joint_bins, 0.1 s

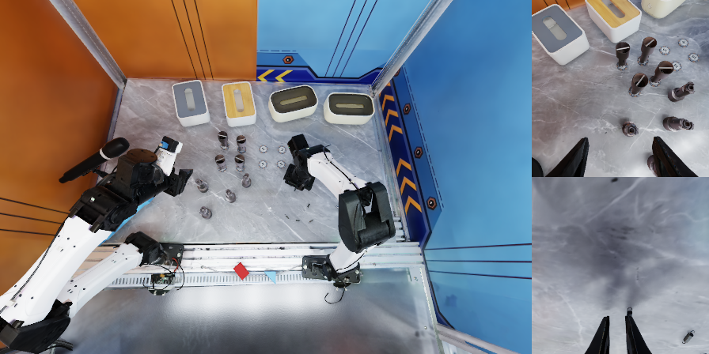R joints 25 108 69 -52 -4 42, 290 -164 25, -4 6 -100, -32 -95 -4, 16. L joints -24 50 51 -46 -3 -3, 242 205 214, 66 -24 -71, -34 -94 0, 59. Camera 15 -35 849, 34 -2 -94, 9 -99 5

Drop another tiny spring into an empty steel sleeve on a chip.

128 128 128 128 128 128 44 128 128 128 128 128 128 164
